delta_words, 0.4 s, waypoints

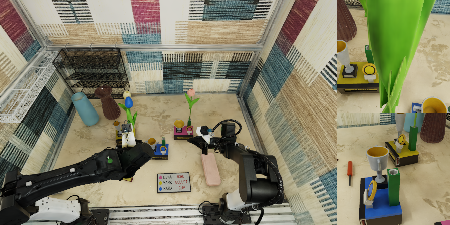R 95 734 414, -96 18 23, 24 0 97, 0. L -158 640 365, -8 47 88, 99 -2 11, 4. Camera 887, -1 78 62, 100 1 0

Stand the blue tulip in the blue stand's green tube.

R right 0 L right 48 up 44 away 26 tipaway 12 cw 1 close 4
